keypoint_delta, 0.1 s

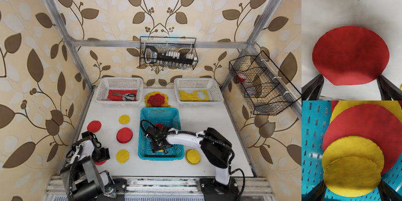R 67 879 316, 1 99 17, 95 -6 29, 80. L -303 887 231, 2 100 -5, 93 0 36, 87. Camera 900, 0 79 62, 100 0 0

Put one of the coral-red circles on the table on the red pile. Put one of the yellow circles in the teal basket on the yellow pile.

R501497500501500501493502498 L500500500496500498504500502
